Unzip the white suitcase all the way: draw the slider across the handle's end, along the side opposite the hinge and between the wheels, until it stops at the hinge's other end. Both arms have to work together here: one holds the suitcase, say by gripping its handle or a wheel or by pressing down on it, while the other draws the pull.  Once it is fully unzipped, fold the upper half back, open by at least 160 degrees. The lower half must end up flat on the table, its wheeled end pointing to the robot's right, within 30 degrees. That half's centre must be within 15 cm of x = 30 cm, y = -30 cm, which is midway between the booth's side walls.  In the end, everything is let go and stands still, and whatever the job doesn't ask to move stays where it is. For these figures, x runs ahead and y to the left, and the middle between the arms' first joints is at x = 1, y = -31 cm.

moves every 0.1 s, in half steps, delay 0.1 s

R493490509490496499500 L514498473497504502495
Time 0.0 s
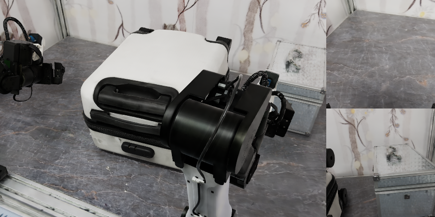C538 R560615408545501589589509455096 L404640480511540591599500488096

R486480515481492500500 L525496445494510506495
R481466523475488497500 L533492427492512507500
R470462525472484496490 L530490421493512509483
R461482521461482498490 L524498420492512510483
R460496515458482500495 L519508419490510511491
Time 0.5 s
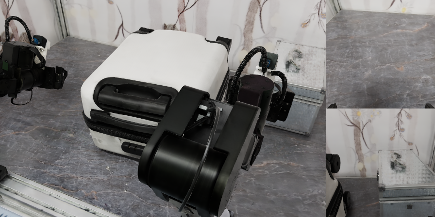C538 R558606410541506591591504458089 L412637469520541589597502477079

R451494508458478497493 L516512418490512511482
R445488502460476496493 L516512418491514512482
R441486498463476497495 L515512421491514512490
R436484494466474495493 L517512420493518511482
R433488489466474495493 L516514418495520510483
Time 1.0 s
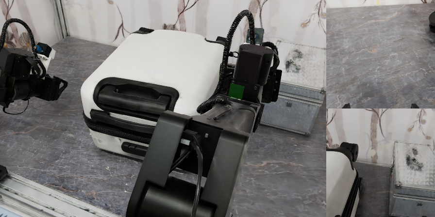C538 R549600412530523592595494470078 L420636453532544584592506462052

R434492488469474495500 L512516423495520510491
R432490485468472493494 L513514425493522509486
R430490484470472492495 L515510424495524508486
R436490482473474493500 L511512433495522508493
R434490479474472492495 L509512429495524508500
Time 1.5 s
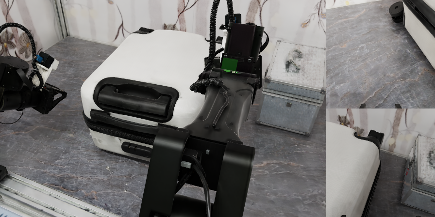C538 R537597411516539591598488488069 L427635436549545575582507443026

R433490477473470490495 L511512428497526507500
R441490479479474492500 L505512439497520507500
R438490479478472490494 L506510436498524504500
R437494477473470490494 L505506434497526502500
R446496481478474490500 L501508448498520504500
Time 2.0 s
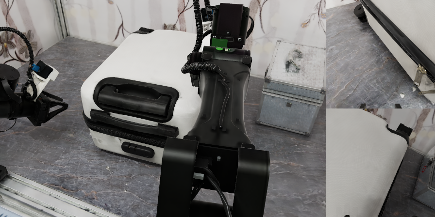C538 R525595409504551586598482506061 L432633422565544562567506426026

R448498480475472489500 L502508441498524504500
R445504475471470487500 L502508433498526504500
R454502478477476488500 L500504446498522501500
R453502477477474488491 L496506474498508501500
R453506472473472486491 L490510503
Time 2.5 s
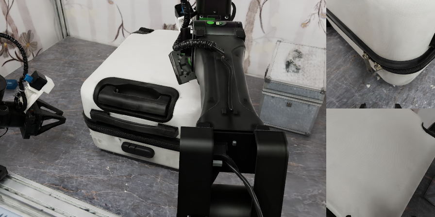C538 R515594406492563577594479526057 L435632407577544546549505413026

R447506474468466482494 L491506508499494503500
R444508473467464480500 L492504507
R448512468466464478500 L492502507
R452516466466466478500 L494500506
R456516466468466477500 L496498505
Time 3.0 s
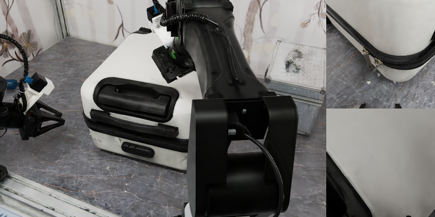C538 R504595404484577562584478550050 L434633407576545546549505413026

R459516466467464476500 L498498504
R462518467467464476500 L499496503
R463518466467464476500
R465518465467464476500
R467516464468462475500
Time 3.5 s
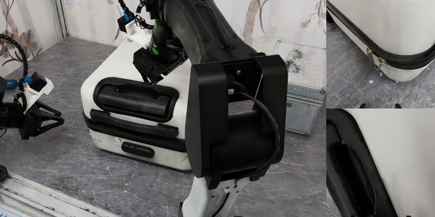C538 R494598400483589542567479571050 L433633408575545548551505414026

R480512470476474479500
R484512470477474481500
R487508471480476482500
R482506474481476484500
R488506477483482487500
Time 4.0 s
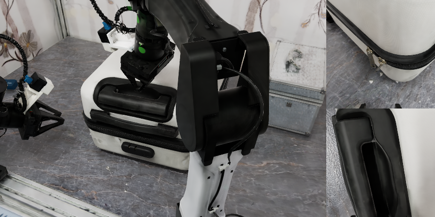C538 R488600398487595528552483584050 L433633408575545548551505414026

R491506477484484489500
R492504479486484488500
R488504479486482488500
R488506479485480486500
R490506480483482487500
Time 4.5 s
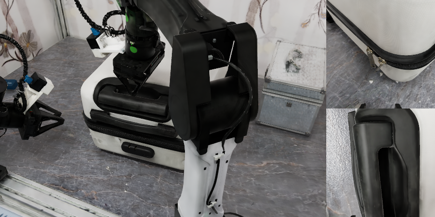C538 R485601396490597520543486589050 L433633408575545548551505414026

R496504481487486489500
R500502481490492492500
R505500481492494495500
R504498484492496495500
R502498485493496497500
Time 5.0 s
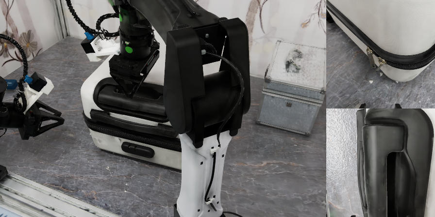C538 R484602395493598516538488592050 L433633408575545548551505414026

R503498486495496496500
R503500489496496498500
R500500493
hold
hold
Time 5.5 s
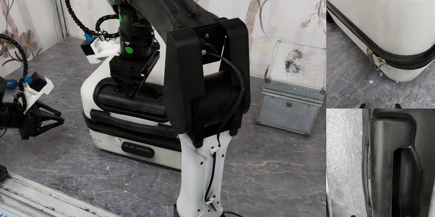C538 R484602394494599514536489593050 L433633408575545548551505414026

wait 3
R505514504496500498500
R509526507491500496500
R509538507487502494500
R509542504486502492500
R510534501490502495500
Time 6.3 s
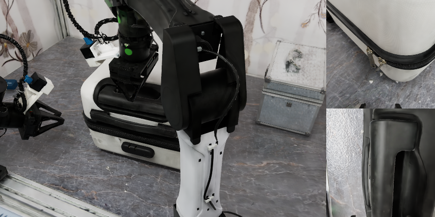C538 R484604394495599510534492594050 L433633408575545548551505414026

R511530498490502495500
R511530498491502496500
R509532499491502496500
R511534498490502495500
R509532499491504496500
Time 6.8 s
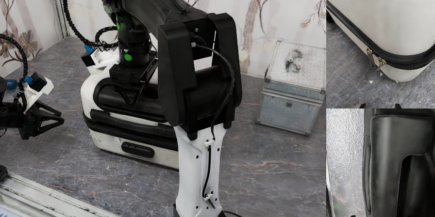C538 R484608394498600505534496594050 L433633408575545548551505414026

R510532501491504496500
R509530499491504496500
R507524500493504497500
R509518499495504499500
R509514499
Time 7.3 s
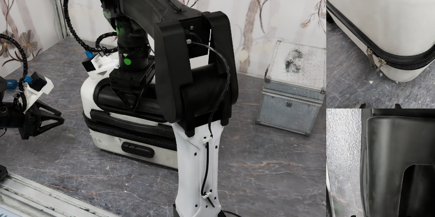C538 R484611395499600503534498594050 L433633408575545548551505414026

R509514499
R509514499
R506510499
R503506498497500499482
R500504500500500500482
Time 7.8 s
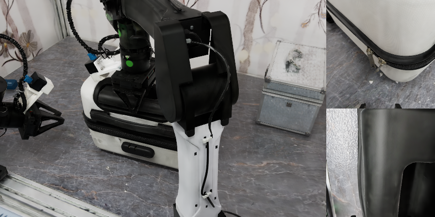C538 R485613395500600501535499594046 L433633408575545548551505414026

R499502498500500500490
hold
hold
hold
R501498502502500499483
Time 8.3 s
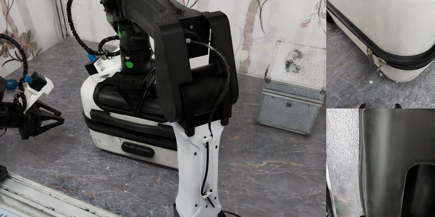C538 R485613394500600500535500594032 L433633408575545548551505414026

R501498502502500499483
R500498500500500500488
R500498500500500500488
R500498500500500500488
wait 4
L518506510507506500500
L534512522514512503500
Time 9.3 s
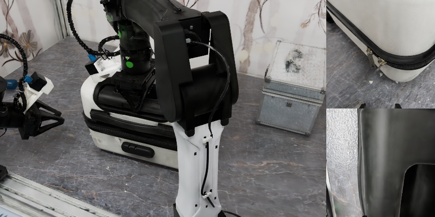C538 R485613394500600501535499594028 L434633408576545547551505414026

L545518529520516507500
L546524522520520507500
L544516511520522502500
L531502505516518495500
L525498503513512495500
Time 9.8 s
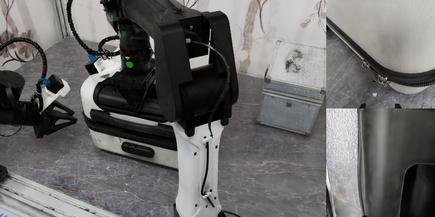C538 R485613394500600501535499594028 L441637413575546546545515412026

L517504506510510497500
L516510507508506498495
L509516507505504501500
L508514505
L506514506
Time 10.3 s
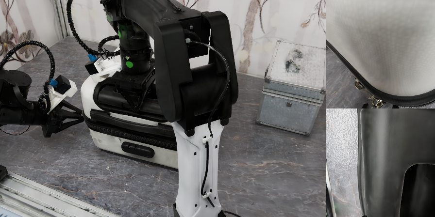C538 R485613394500600501535499594028 L445637414578544545541519411022

L507510508
L506508506503500498495
L506500506502500496495
L505494504503500493492
L504494502501502495492
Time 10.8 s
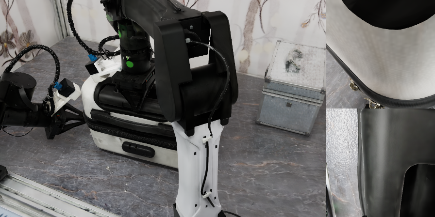C538 R485613395500600501535499594028 L446639415577545545541520411016

L503496498501502495494
L504496495501504495495
L504496495501504495495
L504496495500504496495
L504496495499504494506
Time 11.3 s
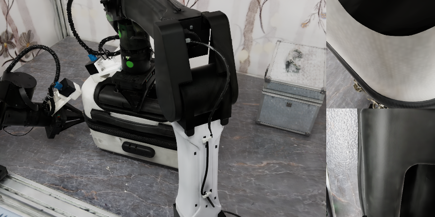C538 R485613395500600501535499594028 L446639416576544547541522412010

L504496495496502493500
L504496495496502493500
L504496495496502493500
L504496495495502496500
L504496495495502496500
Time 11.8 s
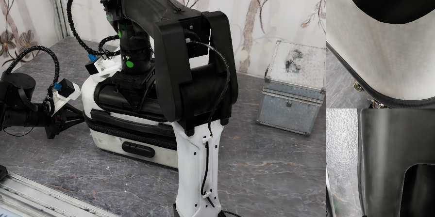C538 R485613395500600501535499594028 L446639416577543547541523412010

L504496495
L504496495
L504496495
L504496495
L504498495
L504496495
L502498487500500500500
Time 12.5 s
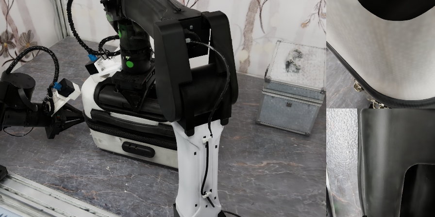C538 R485613395500600501535499594028 L446639416577543546541522411010

L499498479504500502500
L496500477507500503500
L493500476510500505500
L496498477514498508500
L500498477517498509500
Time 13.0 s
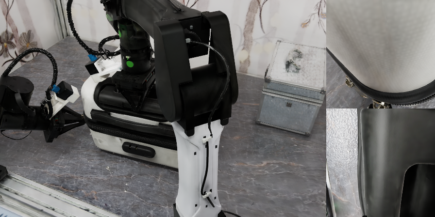C538 R485613394500600500534499594028 L446639412578543546541521411010

L502498480520494509500
L502496487521492511500
L505496492522488513500
L506496494524486513500
L510496494524486513500
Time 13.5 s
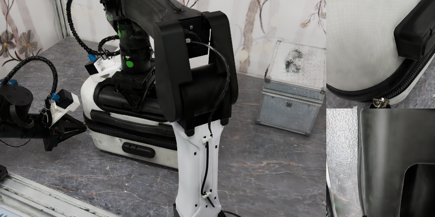C538 R485613394500600500534500594028 L448639405578543545539523411008

L511494491526484512506
L514494492526484512500
L517494490526484512500
L522494489525484511500
L522492489524484509500
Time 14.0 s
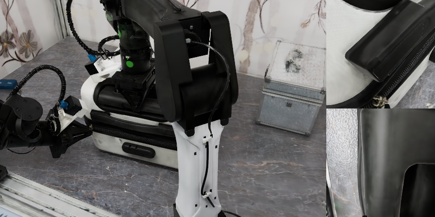C538 R485613394500600500534500594028 L453639401574542553545529415007

L518492491524486509500
L513494495522488510500
L511494496521490508500
L511494496522490510500
L511494496522492510500
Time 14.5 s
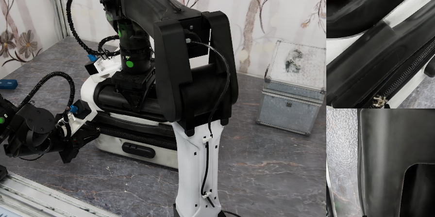C538 R485613394500600500534500594028 L458639399570539560552530420006

L512492497522490510500
L506494499522492510500
L503494501523494512500
L497494502522496513500
L495494503522496513500
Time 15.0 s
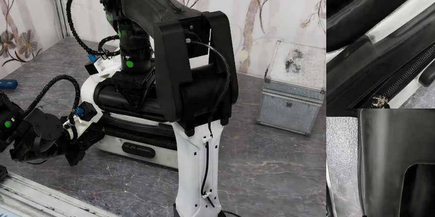C538 R485613394500600500534500594028 L461638398568537563555530422006

L493494504522498513500
L493494504522498513500
L495494503519498512500
L495494503516498511500
L495496503515498510500
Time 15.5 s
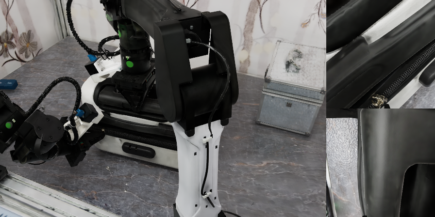C538 R485613394500600500534500594028 L461638398567537564555533423006

L495496503514498508500
L495496503510498505500
L495496503510500505500
L495496503510500505500
L506496499509496504500
L517496494510492501500
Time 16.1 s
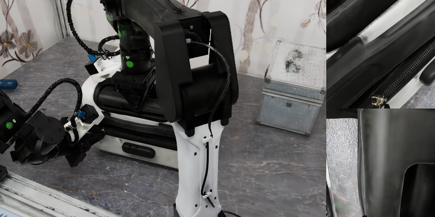C538 R485613394500600500534500594028 L461638398566537565555536424006

L535494488510488497500
L546494487508484493500
L557490482508482490500
L565488480509480488500
L569488479509480488500
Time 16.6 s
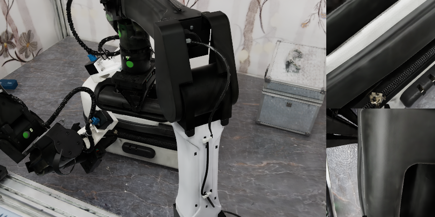C538 R485613394500600500534500594028 L470638394562531572561538430006

L570488481509480488500
L569488482509482488500
L567488483511484491500
L565490484510486494500
L568490485510490497500
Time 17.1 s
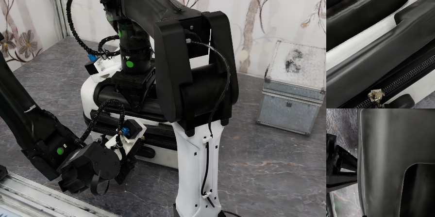C538 R485613394500600500534500594028 L487637388559524577570534437006

L541492494509492499500
L536492497507494500500
L532494499508494502500
L540492497508494502500
L524494502509494504500
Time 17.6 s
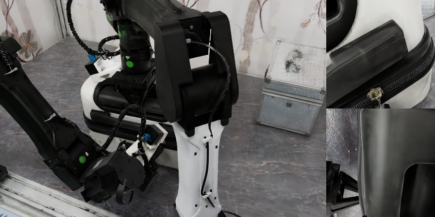C538 R485613394500600500534500594028 L498636383559522578572531437006

L517496506509496507500
L514496508509496507500
L517496506509496507500
L517496506509496507500
L516496507507496508500
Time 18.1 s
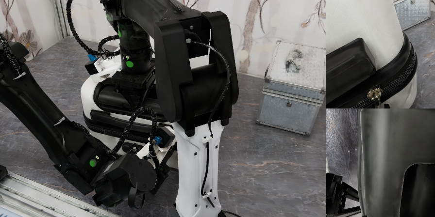C538 R485613394500600500534500594028 L503636381559521578572530437006

L514496508506498506500
L512496509506498506500
L512496509506498506500
L510496508508496505500
L504498511508496505500
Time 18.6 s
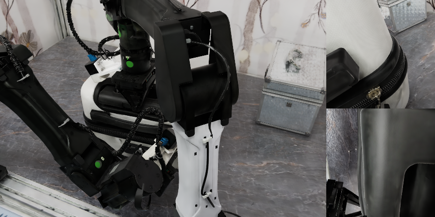C538 R485613394500600500534500594028 L506636380560521577571530436006

L501498513506496506500
L499498514507496508500
L499498514506496506500
L499498514508496505500
L497498514508496505500
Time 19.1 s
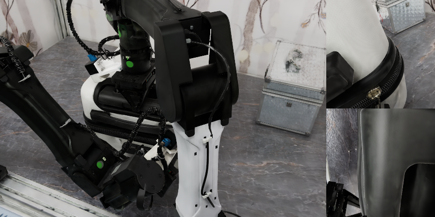C538 R485613394500600500534500594028 L507636380560521577571530436006

L497498514506496506500
L497498514504496502500
L497498511
L495500508
L495498508
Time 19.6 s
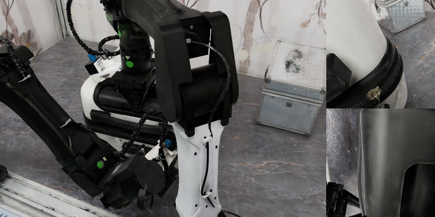C538 R485613394500600500534500594028 L507636380560521577570533436006

L495500508
L495498508
L497498507
L497498507
L497500507
L497500507
L497498507
L497500507
L496500505
L496500505
L497500507
L496500505
L496500505
R500502500500500500520 L496500505502498499516
R500502500500500500520 L496500505502498499516
R502500499499498498515 L499502503500500500509
R507496496500494496500 L502512492498504504500
